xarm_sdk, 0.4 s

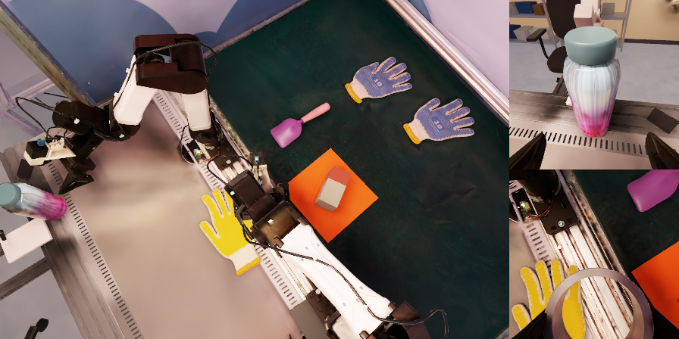R 5 67 123, 22 44 -87, 90 -44 0, 87. L -397 389 132, -94 -12 -31, -12 99 -1, 98. Camera -103 -73 898, 16 24 -96, 83 -56 0
right.set_servo_cartesian([5.1, 67.4, 123.0, 179.8, -29.3, 63.7])
right.set_gripper_position(745)
left.set_servo_cartesian([-397.5, 388.7, 132.4, -177.8, -71.7, -175.0])
left.set_gripper_position(846)

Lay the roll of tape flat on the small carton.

right.set_servo_cartesian([62.6, 42.0, 126.7, 178.2, -30.5, 54.6])
right.set_gripper_position(622)
left.set_servo_cartesian([-397.5, 388.7, 132.6, -177.8, -71.7, -175.0])
left.set_gripper_position(850)
